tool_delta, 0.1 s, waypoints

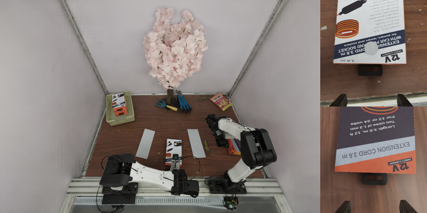R 412 823 367, 55 83 -7, -10 -2 -100, 59. L 64 813 189, 6 83 55, 99 0 -11, 59. Camera 887, -2 77 64, 100 2 0

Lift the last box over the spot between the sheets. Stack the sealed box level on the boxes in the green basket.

R494498521502500498501 L493498525502499502501
